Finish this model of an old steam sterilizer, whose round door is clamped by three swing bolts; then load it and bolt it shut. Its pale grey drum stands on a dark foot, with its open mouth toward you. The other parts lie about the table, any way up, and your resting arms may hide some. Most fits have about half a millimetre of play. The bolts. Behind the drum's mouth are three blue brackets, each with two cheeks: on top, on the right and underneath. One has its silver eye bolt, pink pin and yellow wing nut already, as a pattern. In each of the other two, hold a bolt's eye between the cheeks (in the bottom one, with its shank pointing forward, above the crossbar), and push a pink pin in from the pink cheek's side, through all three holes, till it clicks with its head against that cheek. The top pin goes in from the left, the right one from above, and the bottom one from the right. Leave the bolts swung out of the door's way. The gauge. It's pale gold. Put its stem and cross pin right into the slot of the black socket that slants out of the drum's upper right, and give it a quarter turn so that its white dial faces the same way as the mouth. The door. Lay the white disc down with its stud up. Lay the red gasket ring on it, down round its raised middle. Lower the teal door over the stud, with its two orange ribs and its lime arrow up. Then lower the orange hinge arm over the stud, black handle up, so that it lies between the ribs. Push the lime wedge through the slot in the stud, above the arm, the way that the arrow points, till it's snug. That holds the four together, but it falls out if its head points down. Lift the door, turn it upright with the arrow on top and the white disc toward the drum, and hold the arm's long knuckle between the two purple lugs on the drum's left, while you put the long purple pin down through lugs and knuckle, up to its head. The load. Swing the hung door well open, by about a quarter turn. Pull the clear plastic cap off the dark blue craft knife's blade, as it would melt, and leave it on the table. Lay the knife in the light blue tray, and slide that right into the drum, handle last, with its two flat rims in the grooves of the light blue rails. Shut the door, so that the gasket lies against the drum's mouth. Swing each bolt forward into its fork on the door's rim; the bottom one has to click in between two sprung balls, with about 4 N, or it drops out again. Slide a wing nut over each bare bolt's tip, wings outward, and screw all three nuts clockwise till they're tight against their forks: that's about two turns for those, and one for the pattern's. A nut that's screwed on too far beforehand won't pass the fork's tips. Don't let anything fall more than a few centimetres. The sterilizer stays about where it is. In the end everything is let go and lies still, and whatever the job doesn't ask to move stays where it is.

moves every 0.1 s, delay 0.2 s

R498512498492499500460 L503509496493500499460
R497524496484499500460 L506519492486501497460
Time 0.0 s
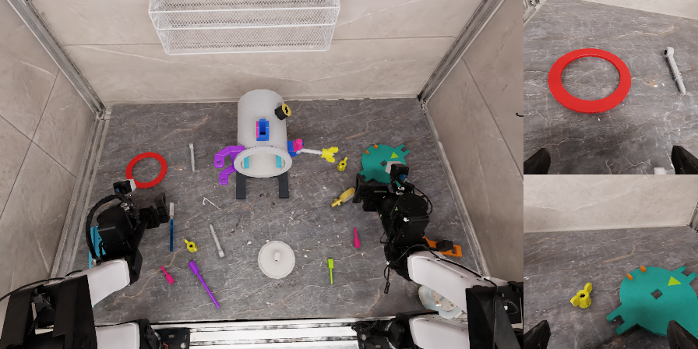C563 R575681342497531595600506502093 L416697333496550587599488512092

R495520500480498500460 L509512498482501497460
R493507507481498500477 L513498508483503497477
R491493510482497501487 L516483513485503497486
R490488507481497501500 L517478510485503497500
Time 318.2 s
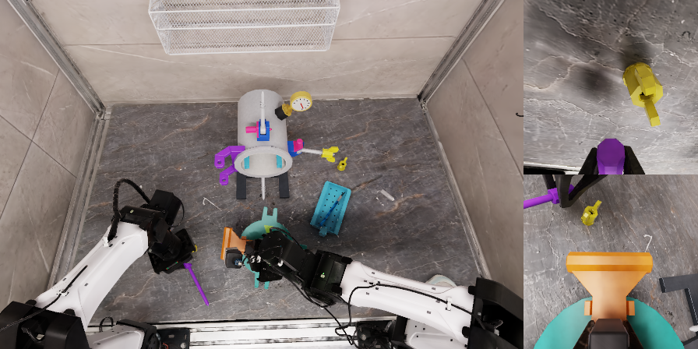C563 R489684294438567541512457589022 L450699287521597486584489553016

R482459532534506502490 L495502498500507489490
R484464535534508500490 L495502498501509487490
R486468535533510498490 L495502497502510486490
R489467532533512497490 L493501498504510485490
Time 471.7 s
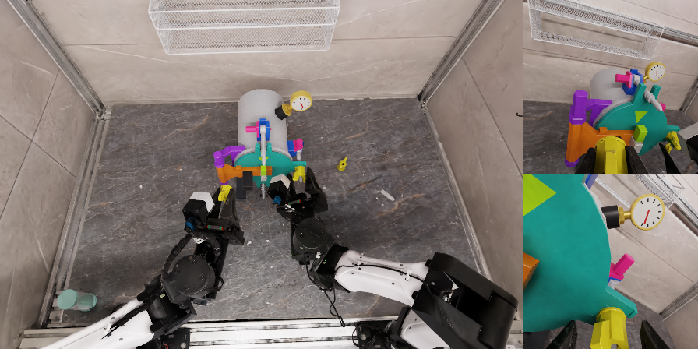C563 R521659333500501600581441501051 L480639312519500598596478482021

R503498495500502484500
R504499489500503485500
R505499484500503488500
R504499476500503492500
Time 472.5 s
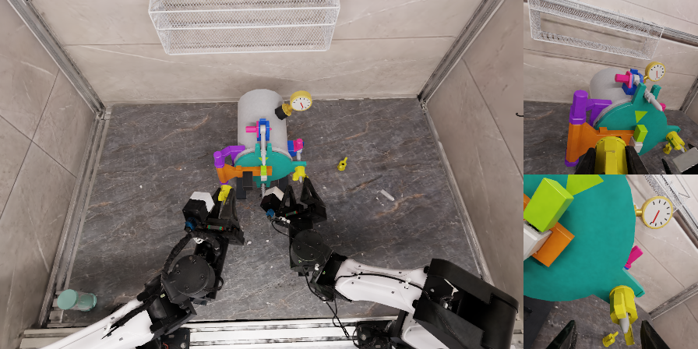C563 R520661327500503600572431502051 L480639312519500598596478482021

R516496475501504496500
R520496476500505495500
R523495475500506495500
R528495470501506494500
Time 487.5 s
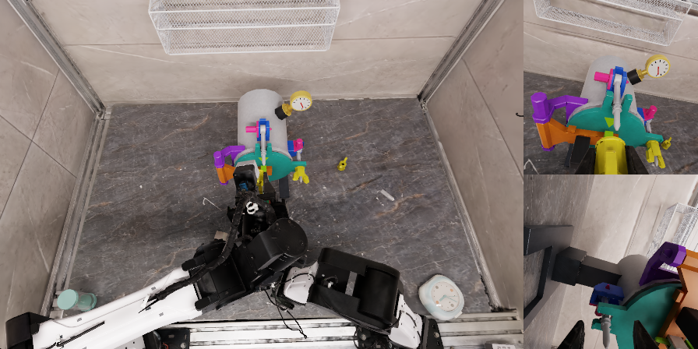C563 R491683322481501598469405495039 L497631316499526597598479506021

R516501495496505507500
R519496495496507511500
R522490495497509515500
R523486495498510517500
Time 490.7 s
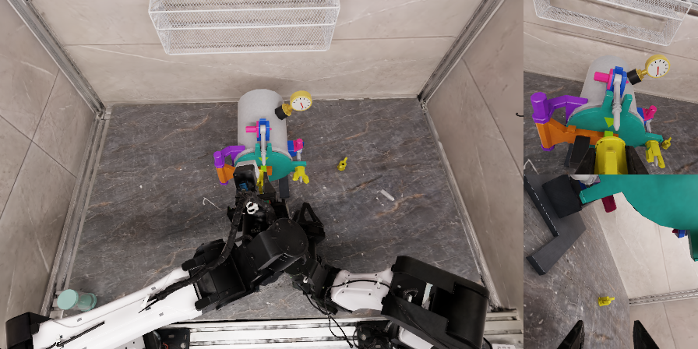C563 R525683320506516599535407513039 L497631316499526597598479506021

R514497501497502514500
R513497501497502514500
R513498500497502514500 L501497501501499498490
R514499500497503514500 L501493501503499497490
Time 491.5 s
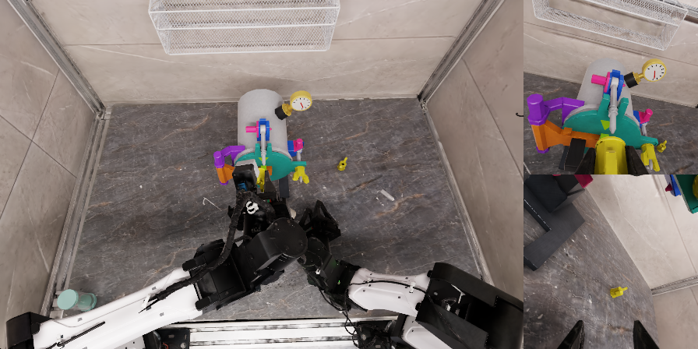C563 R533684322504524597556419518039 L497630317500523597597475506021

R515503497495504516500 L509498486513499497490
R516505496495504517500 L508499484513499498490
R519508495494505520500 L505501488512500498490
R522510493492506521500 L504502494511500499490
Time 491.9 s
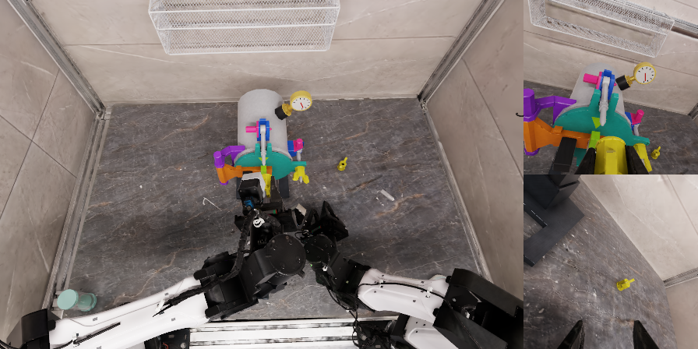C563 R537685321504529596566428520039 L501632314502513599596473502021

R522509494492507523500 L500505506509499500490
R520507495492508524500 L498507516507498502490
R515508501491508522500 L497508519505497504490
R510507506491508519500 L496508520504497505490
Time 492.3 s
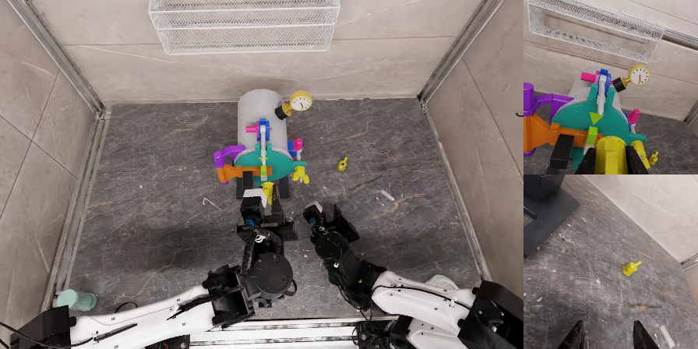C563 R544688320503537593580443520039 L501635312502504600596473499021

R505505512490507516500 L500507514503499505490
R500499518492506516500 L502507509502500504490
R499497521492506515500 L504506505501501504490
R500501519491507513500 L505506503500502504490
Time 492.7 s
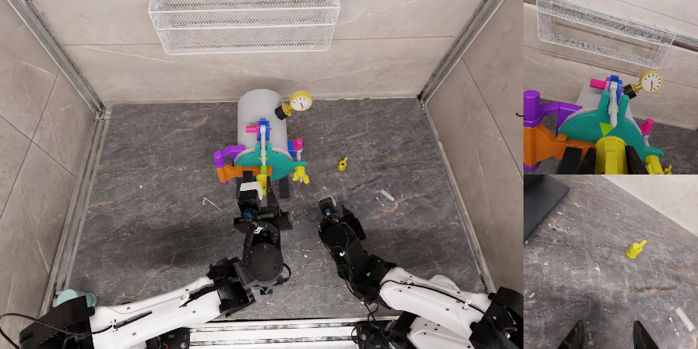C563 R548691322504547588589459518039 L498636317497500600597475503021

R501501518491507511500 L505506503499502504490
R500499516492506509500 L505507503499502504490
R501497514494505508500 L505507503499501504490
R500496510496504506500 L505507503499501504490
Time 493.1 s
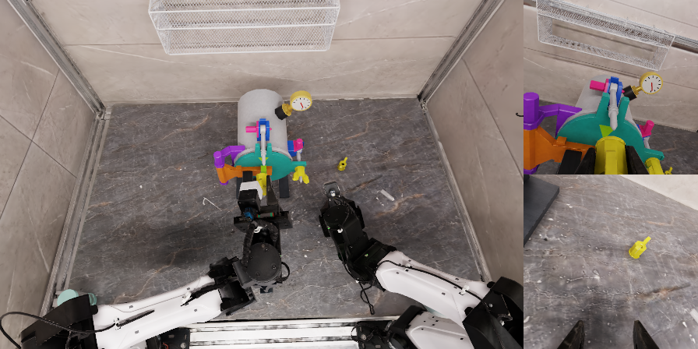C563 R549692329504555583594470515039 L498636318497499600597475502021

R499496508496504504500 L504507502499501503490
R498495509497504504500 L503505502
R498493511497504504500 L502502501
R499493512498504504500
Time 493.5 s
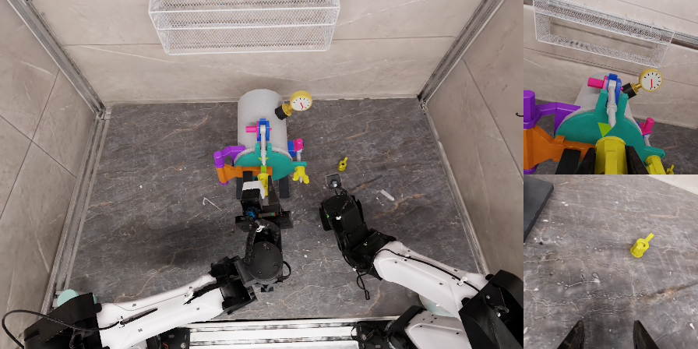C563 R549692331504560580596475513039 L499638318498500600597477502021

R499493510498504503500
R500493507499503502500
R500493505
R501493504
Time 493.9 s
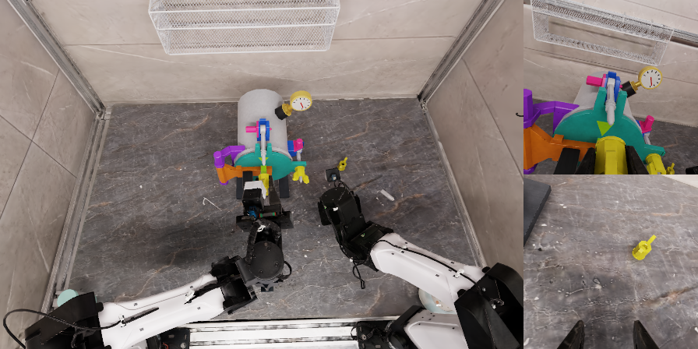C563 R548692334505562578597477512039 L499638318499500600598478501021

R500492504
R500492504
R500492505
R500493504
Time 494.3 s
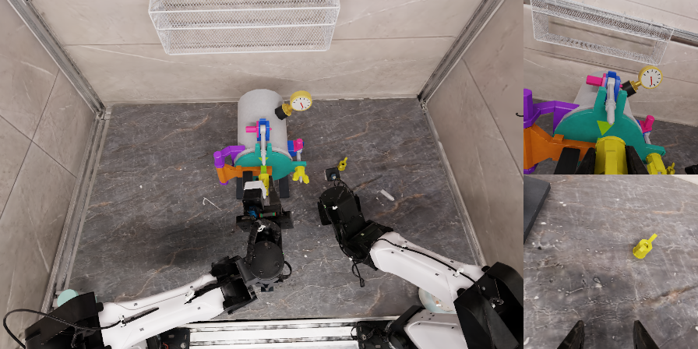C563 R548693334505563577597478512039 L499638318499500600598478501021

R501495503
R502498501
R502499500
R501498500
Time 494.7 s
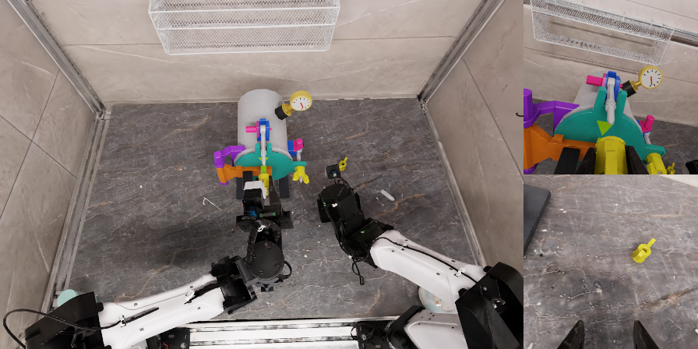C563 R548691335505563578597479511039 L499638318499500600598478501021

R501498500
R500498500
R500498501
R500498501
R500498501
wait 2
R499498505498501501500
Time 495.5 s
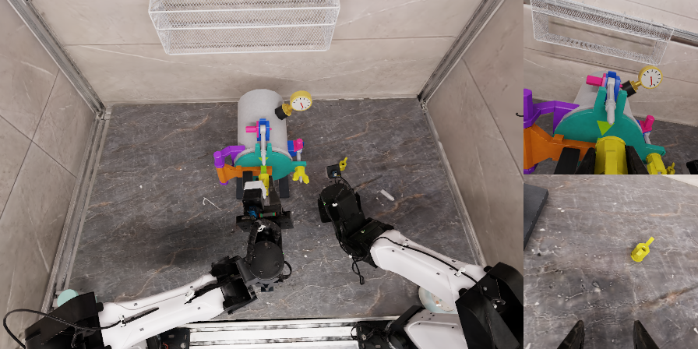C563 R548691335506563578597479510039 L499638318499500600598478501021

R498498510496502502500
R497500513494503503500
R498507512492503503500
R499513508489502503500
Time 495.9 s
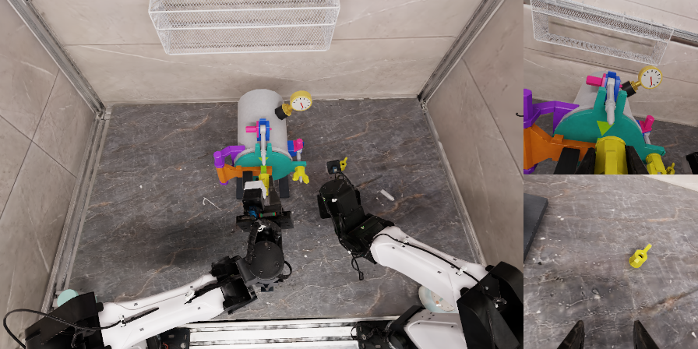C563 R548688338506562578598480508039 L499638318499500600598478501021

R498514507488502503500
R498513507488502504500
R497512507489502504500
R498514505489502504500
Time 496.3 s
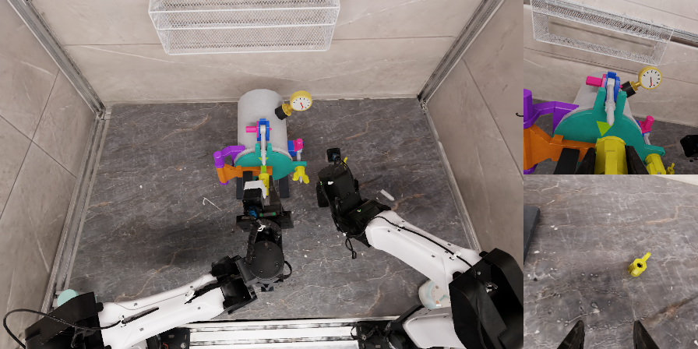C563 R547687343509567574598483504039 L499638318499500600598478501021

R498514504488502504500
R499514504488502504500
R499514504488502504500
R499514504488503504500
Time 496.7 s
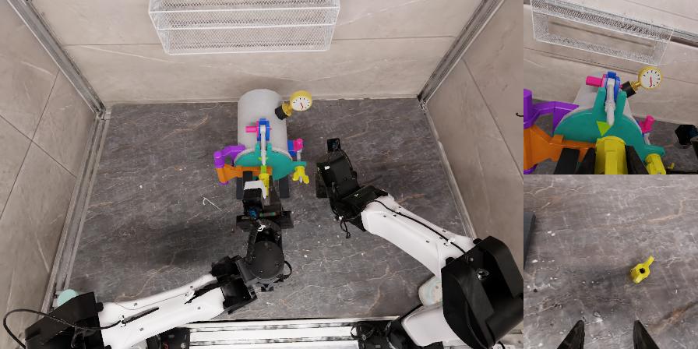C563 R547687347509572569599486501039 L499638318499500600598478501021

R499515503488503504500
R500516502488503504500
R501516501488503504500
R501516501488503504500
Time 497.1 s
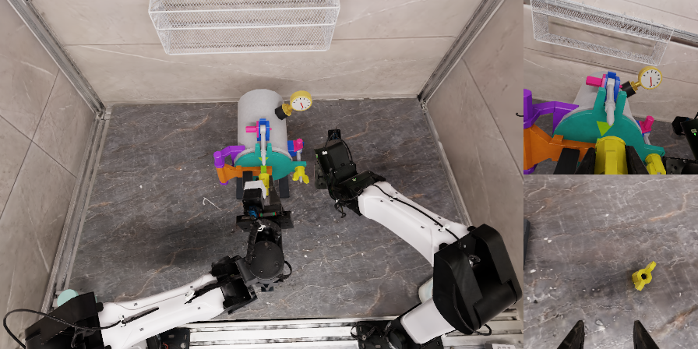C563 R547687351510576564599489498039 L499638318499500600598478501021

R500515501488503504500
R500515501488503504500
R501515500488503504500
R502516499488503504500
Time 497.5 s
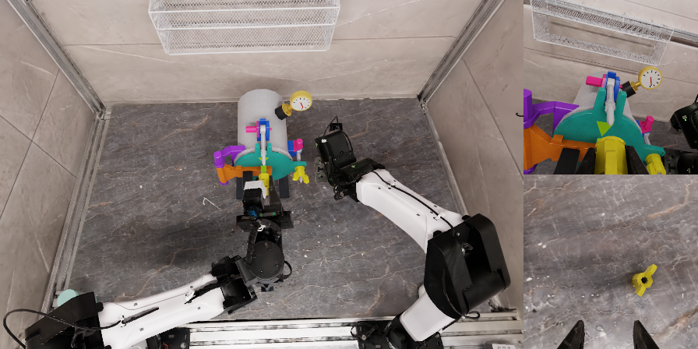C563 R548688355510580559599492493039 L499638318499500600598478501021

R502516498488504504500
R502516498488504505500
R502516498488504505500
R502516497488504505500
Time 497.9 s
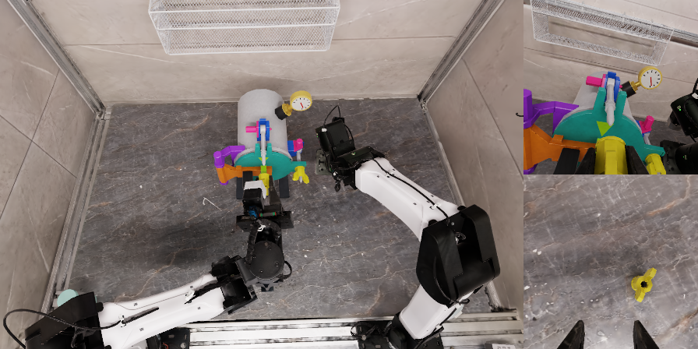C563 R548688357511584553599494489039 L499638318499500600598478501021

R502517497488504504500
R502517496487503504500
R502517496487504504500
R503516495487504505500
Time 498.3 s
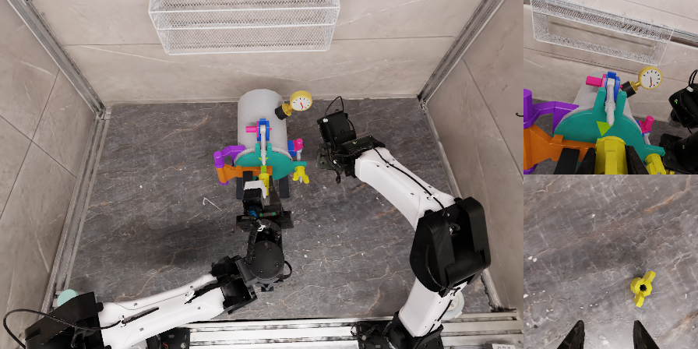C563 R549689360510587548599497484039 L499638318499500600598478501021

R503516494488504505500
R503517493487504504500
R502517493487504504500
R502517494487504504500
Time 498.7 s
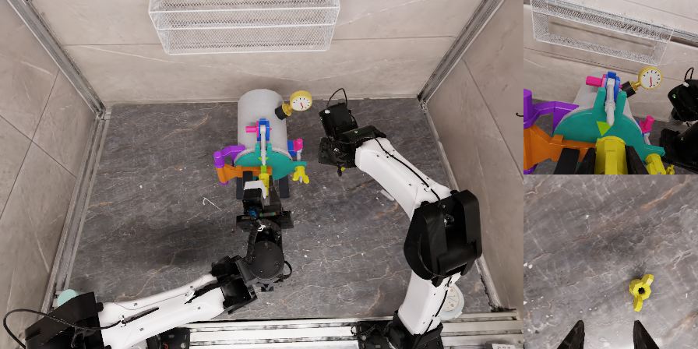C563 R551689362510590542598499479039 L499638318499500600598478501021

R503517492487505505500
R504517492487505505500
R504517491487505505500
R503517491487505504500
